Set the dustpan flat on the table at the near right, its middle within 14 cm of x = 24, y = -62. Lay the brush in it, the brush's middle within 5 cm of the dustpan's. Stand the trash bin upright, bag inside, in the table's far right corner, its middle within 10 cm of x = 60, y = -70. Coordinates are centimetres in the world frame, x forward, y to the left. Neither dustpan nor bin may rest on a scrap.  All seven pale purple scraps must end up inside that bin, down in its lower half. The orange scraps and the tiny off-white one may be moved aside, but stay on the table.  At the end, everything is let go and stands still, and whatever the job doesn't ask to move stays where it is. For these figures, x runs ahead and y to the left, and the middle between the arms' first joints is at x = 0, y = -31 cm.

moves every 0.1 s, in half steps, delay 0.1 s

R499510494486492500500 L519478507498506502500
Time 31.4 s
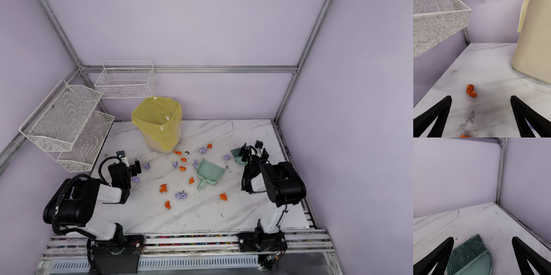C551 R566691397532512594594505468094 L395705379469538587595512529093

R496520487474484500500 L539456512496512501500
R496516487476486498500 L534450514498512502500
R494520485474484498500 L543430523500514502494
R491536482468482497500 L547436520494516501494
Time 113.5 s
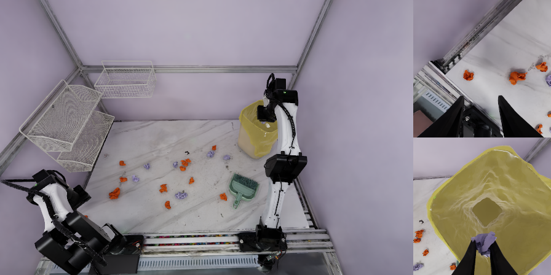C551 R570658414502589546600501494019 L367697320486598513565499576052

R530542555
R529554547502502500500
R524566540498502500500
R522580540494502501500
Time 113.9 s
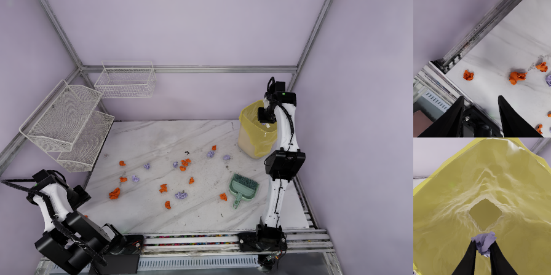C551 R573666418502590543600501493019 L367697320486598513565499576052

R518568537
R519572531494504499500
R517574523492504499500
R515584519490504498500
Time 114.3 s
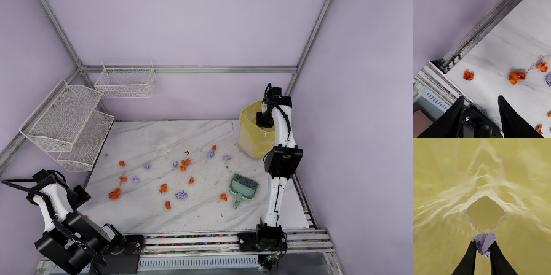C551 R574677419501593536600502492019 L367697320486598513565499576052

R513574518492504499500
R514580514490506498500
R512580514490506498500
R513592508488506498500
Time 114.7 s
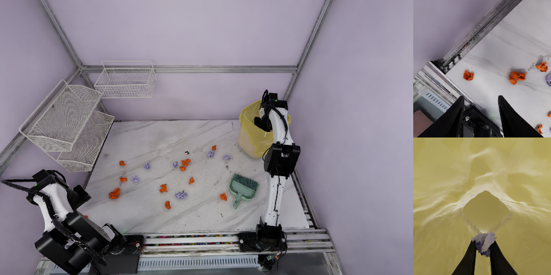C551 R574689419501596527600502492019 L367697320486598513565499576052

R513574510492506499500
R513572508492506497500
R512564512494506497500
R513566510492506497500
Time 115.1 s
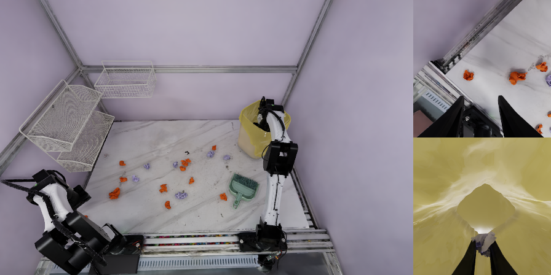C551 R575699418501598520600501490019 L367697320486598513565499576052

R511568506492506497500
R509552506494506497500
R509542506496504497500
R507534509
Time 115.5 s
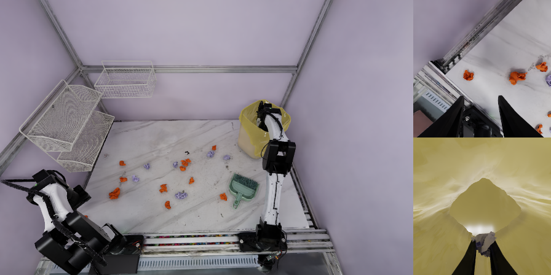C551 R575706417501599515599500489019 L367697320486598513565499576052

R507536507498504498500
R507538505
R507538505496504497500
R505540505
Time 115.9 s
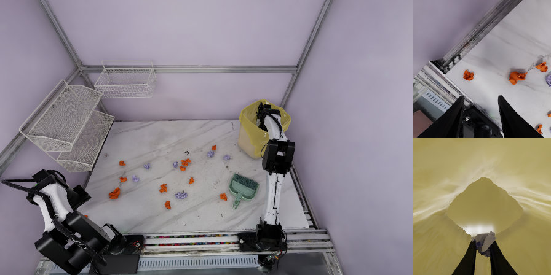C551 R575709417501599514599500489019 L367697320486598513565499576052

R505540505496504497500
R505532505
R505526505
R505522505
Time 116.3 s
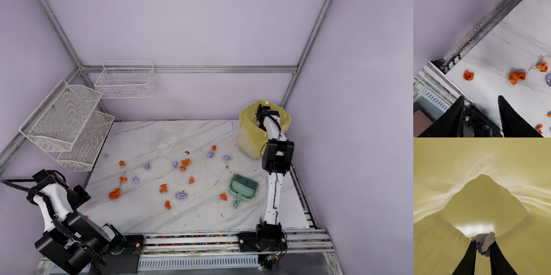C551 R575711417502599513599500488019 L367697320486598513565499576052

R503522505
R503522505
R504518503
R504512503
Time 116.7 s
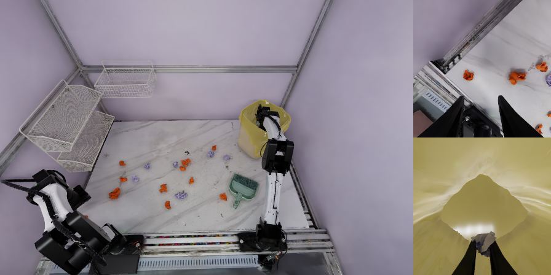C551 R576714417502599512599499488019 L367697320486598513565499576052

R502504502
hold
hold
hold
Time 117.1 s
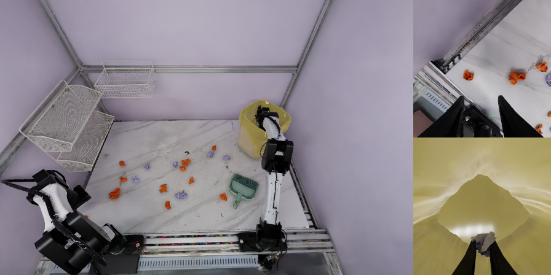C551 R576714418503599513599499487019 L367697320486598513565499576052

hold
R500498500500500502516
R500498500500500502516
R500500500500500502510
hold
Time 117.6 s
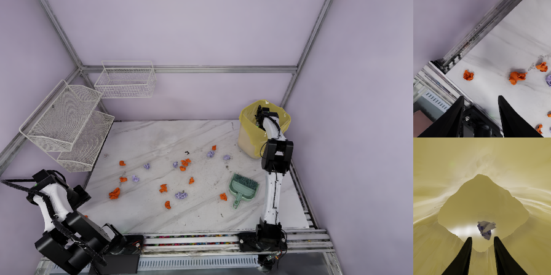C551 R576715417503599512599499487034 L367697320486598513565499576052

R500496502
R500496502
R501466508508498499500
R502436514514498500500
R503398519522498502500
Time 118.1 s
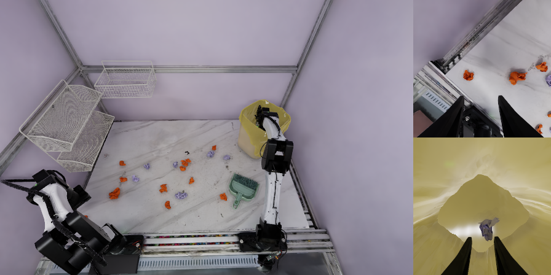C551 R576714418503599513599499487034 L367697320486598513565499576052

R501364520530496501500
R499334520536494502500
R498354514532494501500
R499342516536494502500
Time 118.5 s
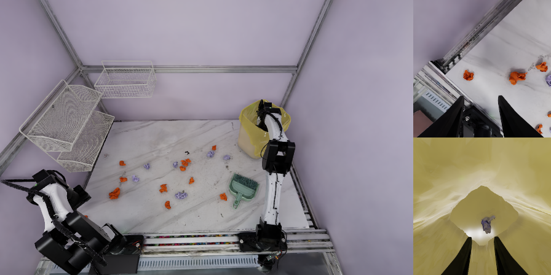C551 R576700422502597524599501488034 L367697320486598513565499576052

R496340510536494504500
R495326507540492504500
R494356501532494503500
R482348489532492501500
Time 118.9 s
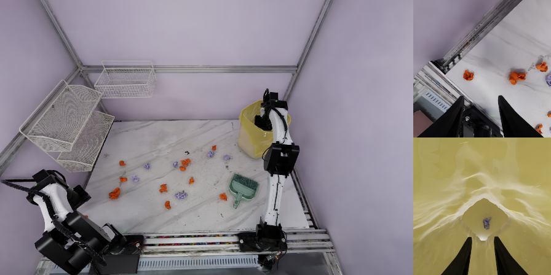C551 R576682425501592538599504489034 L367697320486598513565499576052

R468342483534492501500
R444338471534490501511
R450364474528492500511
R430362469528490500506
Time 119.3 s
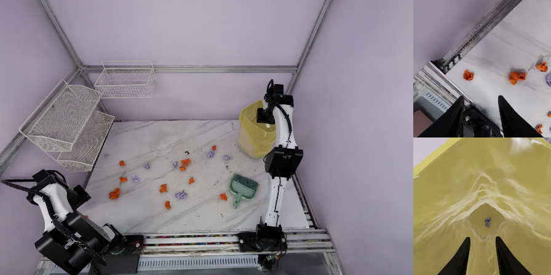C551 R571666422500588548600504493045 L367697320486598513565499576052

R426390468522492502509
R421410463518496501509
R418416458516496499505
R445430467514500498500
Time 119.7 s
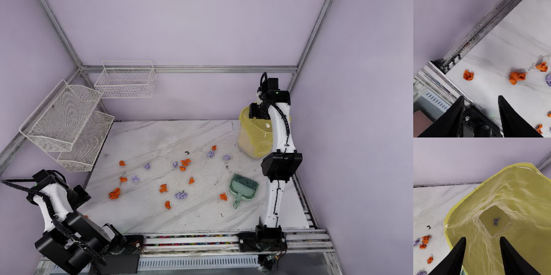C551 R558656418496585553600506499054 L367697320486598513565499576052

R448442471512502498500
R444460469509502497500
R433466465507502497500
R442462468509500497500
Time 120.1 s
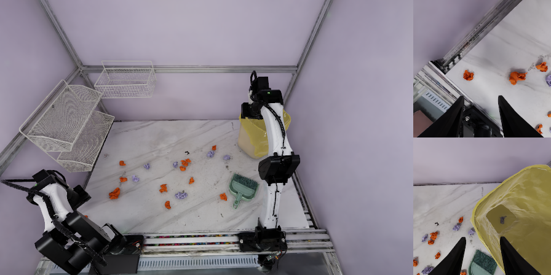C551 R547655415496585552600504501054 L367697320486598513565499576052

R444464473511502498500
R446474471509504497500
R438482470507504497500
R449474480510502500500
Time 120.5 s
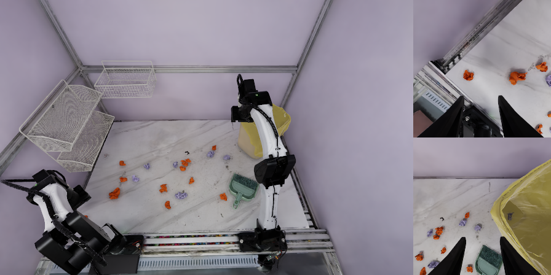C551 R536657411497587549600502503054 L367697320486598513565499576052

R448478482512502500500
R450486484510504500500
R442492483510504500500
R451482488512502500500
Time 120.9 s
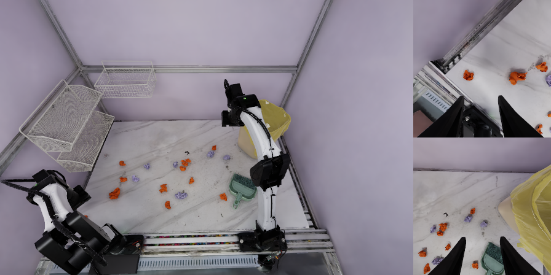C551 R526661407497589546600501505054 L367697320486598513565499576052

R449492488512502502500
R451498490510502502500
R443508489508502501500
R453492492512502502500
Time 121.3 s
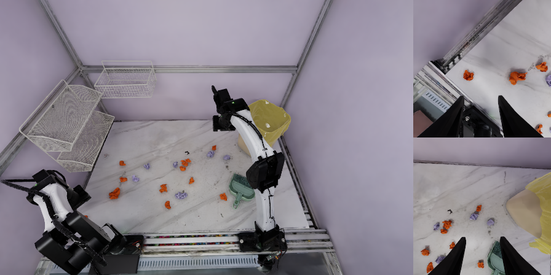C551 R516666404497590544600500507054 L367697320486598513565499576052

R448504494510502502500
R450518494506504501500
R440528492504504499500
R452524496
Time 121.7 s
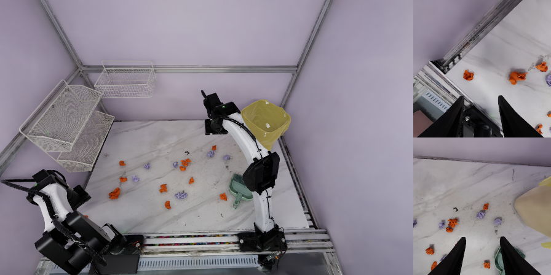C551 R507668401496590544600500508054 L367697320486598513565499576052

R450536496502502498500
R450544496502502498500
R440548494502502498500
R450538496
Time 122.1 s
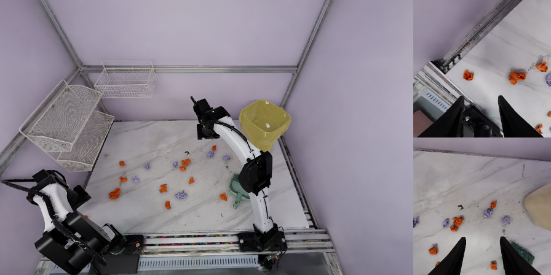C551 R498675398497591542599499510054 L367697320486598513565499576052

R448540496502502500500
R450542496502502500500
R442548495502502498500
R452540496
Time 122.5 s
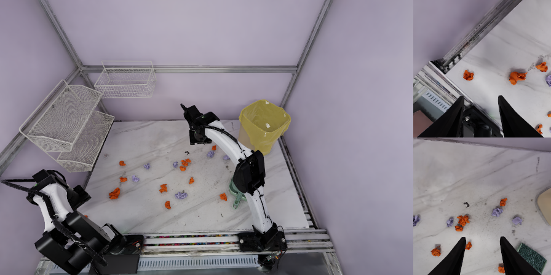C551 R490683395496592539599499512054 L367697320486598513565499576052

R448540494502502498500
R448536496504502501500
R440540494504502501500
R450526498506502503500
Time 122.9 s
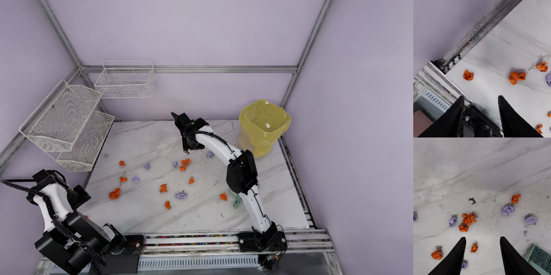C551 R481692392498593536599497513054 L367697320486598513565499576052

R448526496506500503500
R446528495506502503500
R438536494506500503500
R448530496506500503500
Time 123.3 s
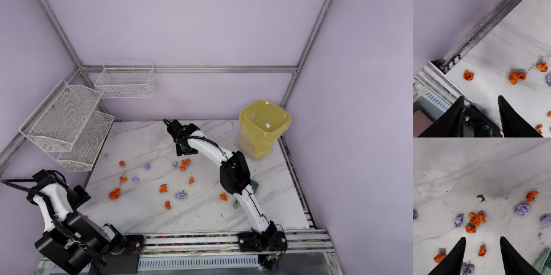C551 R473699389497594534599498515054 L367697320486598513565499576052

R451532492
R456524497506502503500
R453522501507502505500
R456522499506500503500
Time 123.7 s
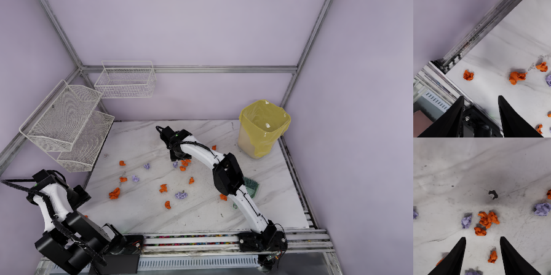C551 R466706386497594533599498516054 L367697320486598513565499576052

R468516499
R473510502506502503500
R480506501506502503500
R479504503506502503500
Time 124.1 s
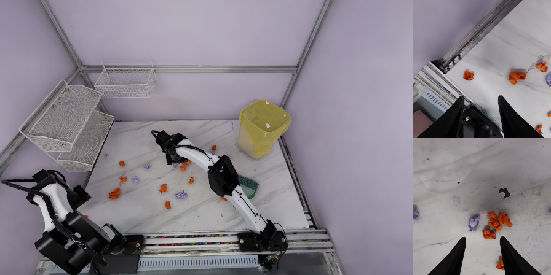C551 R462710385497595532599498517054 L367697320486598513565499576052

R479504503506502503500
R479504503506500503500
R482504501
R479504503506500503500
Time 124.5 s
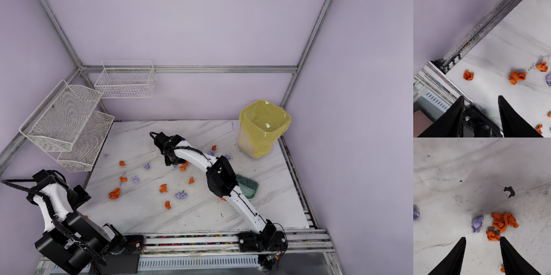C551 R460712384496595532599498517054 L367697320486598513565499576052

R481502505506500503500
R485498506506500503500
R491494505506502503500
R493492507506502503500
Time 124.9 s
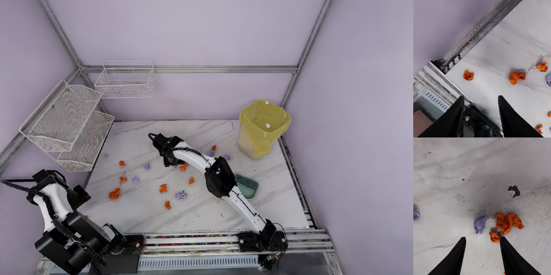C551 R458713384496595532598498517054 L367697320486598513565499576052

R493492507506502503500
R493492505506502503500
R493492505
R497494504
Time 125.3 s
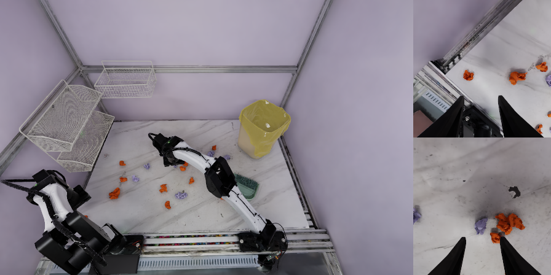C551 R458713384495594533599499517054 L367697320486598513565499576052

R500494502
R502496502
R504496501
R504496501
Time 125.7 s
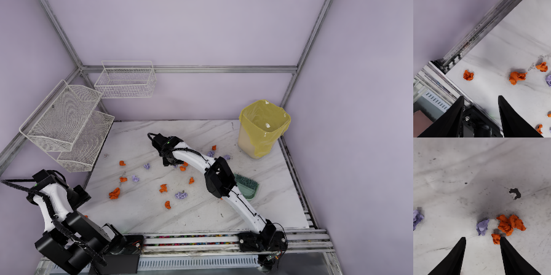C551 R457712385495594534599499516054 L367697320486598513565499576052

R502498498
R502496498
R502496498
R502494500
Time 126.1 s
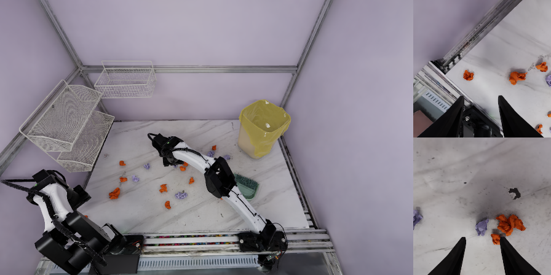C551 R457713384495594534599499516054 L367697320486598513565499576052

R500494500
R500494500
R500494500
R499512504
R499526506
R499530508
R496530510
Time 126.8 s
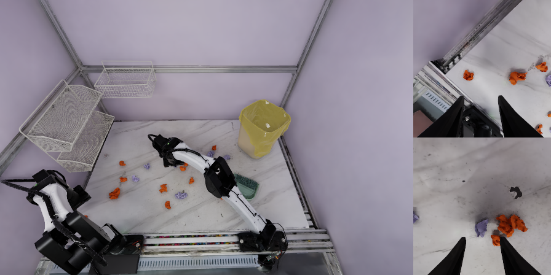C551 R458715384496594533599498516054 L367697320486598513565499576052

R494528513
R496532512
R498536510
R499540506
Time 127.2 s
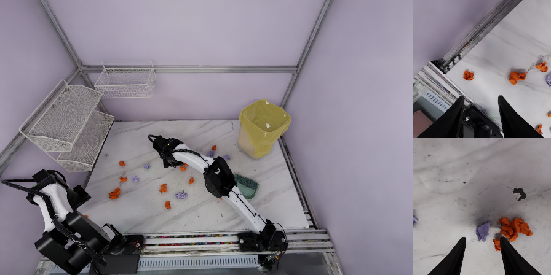C551 R457717385494594535599500516054 L367697320486598513565499576052

R499536506
R499540506
R501546506
R503548505
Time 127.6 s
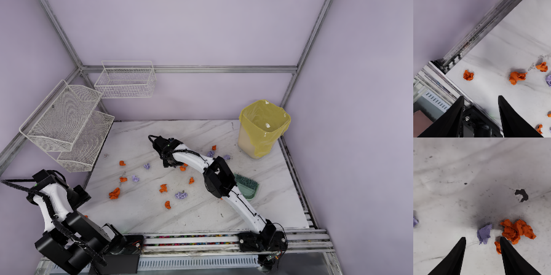C551 R456717386493593536599501516054 L367697320486598513565499576052

R506548503497498495495
R506546501495498495495
R506544501495498495494
R504538503497498495494
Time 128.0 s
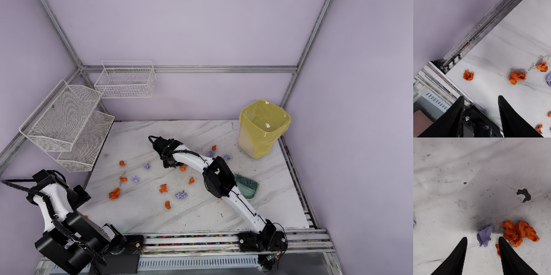C551 R456718386493593536599501516048 L367697320486598513565499576052

R504536503497498495494
R504534501497498495494
R504522501496498497494
R502506502498498500494
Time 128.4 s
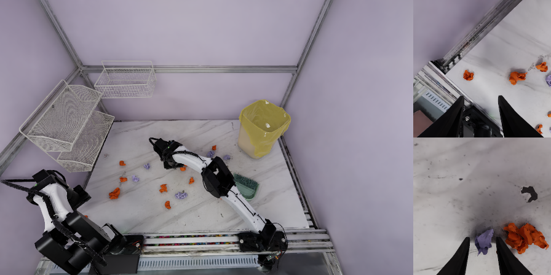C551 R457723386495594534599499517039 L367697320486598513565499576052

R500496502500500500494
R496496499500500502494
R496496499500500502494
R496494499500500502494
